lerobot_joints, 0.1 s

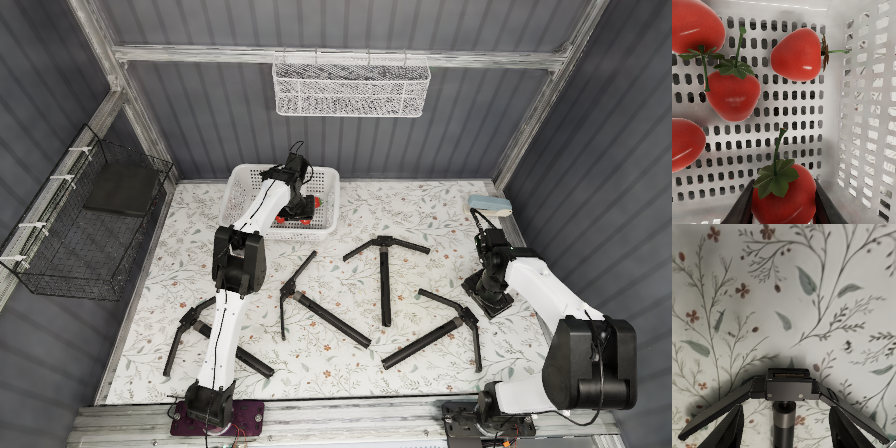R joints -1 84 55 -56 9 60, 253 -330 85, 7 -15 -99, -88 -48 1, 58. L joints -15 144 134 -61 6 -15, 541 141 68, 28 -18 -94, -5 -98 17, 36. Camera -122 60 912, 60 -2 -80, 0 -100 2
{"right_j1.pos": -1.1, "right_j2.pos": 83.8, "right_j3.pos": 54.6, "right_j4.pos": -56.3, "right_j5.pos": 9.0, "right_j6.pos": 60.5, "right_grip.pos": 63, "left_j1.pos": -15.3, "left_j2.pos": 144.3, "left_j3.pos": 134.1, "left_j4.pos": -60.6, "left_j5.pos": 6.0, "left_j6.pos": -15.1, "left_grip.pos": 39}

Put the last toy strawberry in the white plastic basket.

{"right_j1.pos": -1.1, "right_j2.pos": 83.8, "right_j3.pos": 54.6, "right_j4.pos": -56.3, "right_j5.pos": 9.0, "right_j6.pos": 60.5, "right_grip.pos": 63, "left_j1.pos": -15.1, "left_j2.pos": 147.3, "left_j3.pos": 135.6, "left_j4.pos": -59.6, "left_j5.pos": 7.3, "left_j6.pos": -15.3, "left_grip.pos": 33}
